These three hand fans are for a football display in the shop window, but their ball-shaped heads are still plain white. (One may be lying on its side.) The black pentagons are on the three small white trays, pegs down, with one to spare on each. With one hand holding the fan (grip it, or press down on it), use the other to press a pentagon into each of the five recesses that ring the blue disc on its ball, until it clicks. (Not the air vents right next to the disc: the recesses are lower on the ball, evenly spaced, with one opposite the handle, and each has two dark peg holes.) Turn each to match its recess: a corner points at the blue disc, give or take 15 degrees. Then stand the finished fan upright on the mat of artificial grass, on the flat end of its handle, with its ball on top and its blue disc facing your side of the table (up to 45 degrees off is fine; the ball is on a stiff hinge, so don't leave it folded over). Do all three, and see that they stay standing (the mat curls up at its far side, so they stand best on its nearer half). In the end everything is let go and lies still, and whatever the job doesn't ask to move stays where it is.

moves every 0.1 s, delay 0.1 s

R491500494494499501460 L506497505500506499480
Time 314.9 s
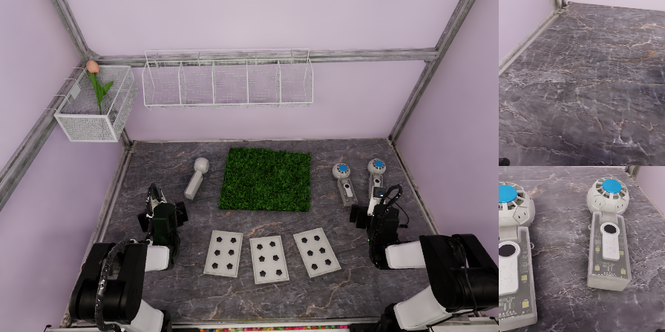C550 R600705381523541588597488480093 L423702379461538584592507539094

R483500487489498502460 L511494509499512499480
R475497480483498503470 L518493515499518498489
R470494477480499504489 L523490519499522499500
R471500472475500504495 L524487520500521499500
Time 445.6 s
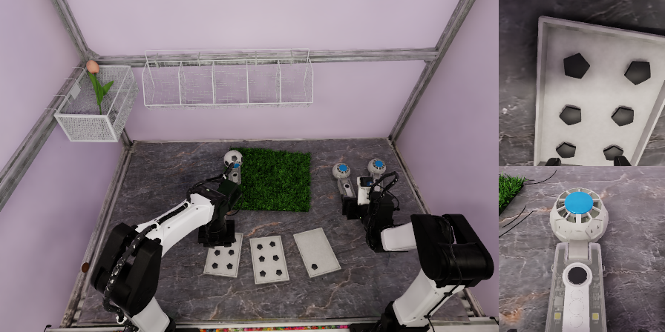C550 R588712392493547588600500508073 L475707345501600501600499504033

R497502515503500500500 L493515500502498499500
R497504515 L491519499
R497508511 L491517499502498499500
R497509508 L493514501502498499500
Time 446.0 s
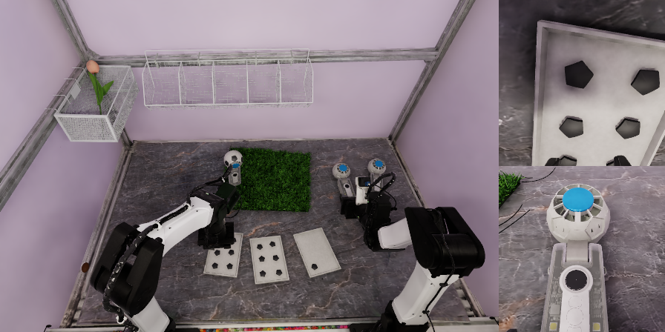C550 R588712395493545589600499508073 L474711345502600502600498506032

R497509508 L494513501
R497508508 L494511501502499499500
R497508508 L494512500
R497508508 L493513498501499500500
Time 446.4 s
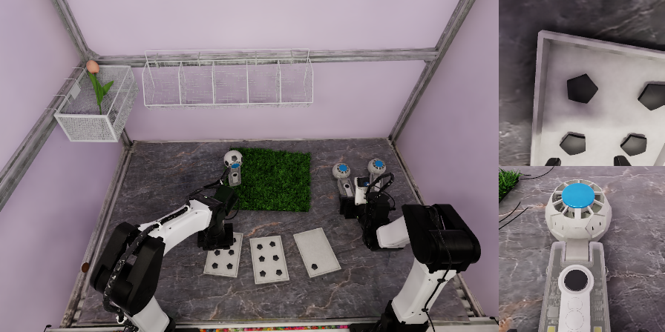C550 R588713396493545589600499508073 L473713345503600504600497506032

R497508507 L494511498
R497507507 L494508498
R497506506 L494506498
R497506505 L493505498
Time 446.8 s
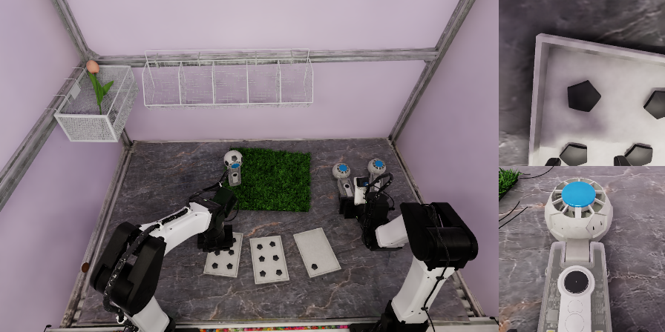C550 R588714396493544589600499508073 L473715346504600506600496506032

R498506505 L493505496
R498506504 L493505496
R498506503 L494504496
R499503502 L497502498
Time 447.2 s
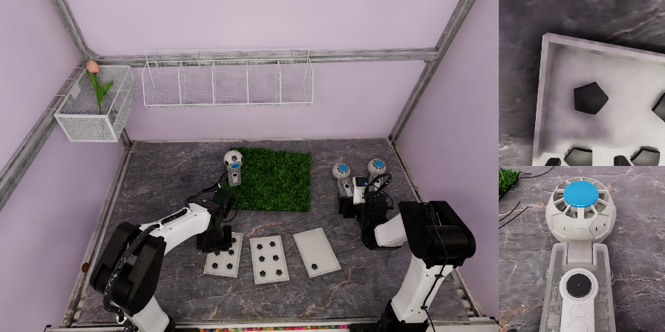C550 R588715397493545589600499508073 L472716345503600505600497507032

R500502501
hold
hold
hold
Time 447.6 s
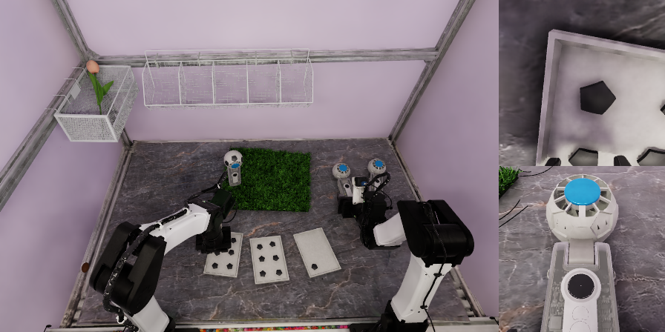C550 R587715397493545589600500508073 L472717345503600505600497507032

hold
L499503498499498500500
L498508496497497501500
L498511495495497502500
L498513495495497502500
L498512496495497502500
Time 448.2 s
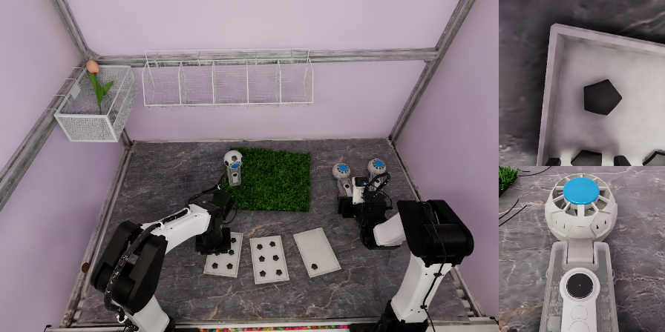C550 R587715397493545589600499508073 L471718344502600503600498507032

L498510496496497502500
L498512496495497502500
L497513495494497502500
L498513495495498502500
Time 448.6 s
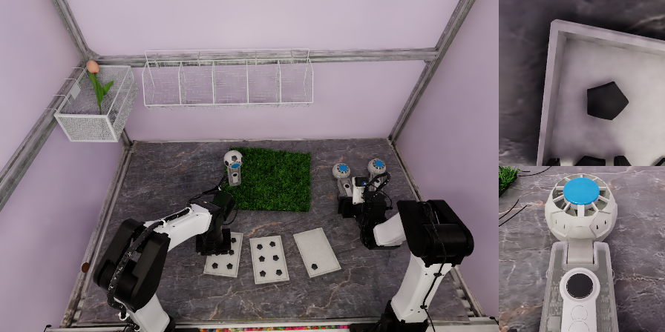C550 R587715397493545589600499508073 L471719344501600502600499508032

L498513495495498502500
L498511496496498502492
L498510496496497501492
L499509496497498501491
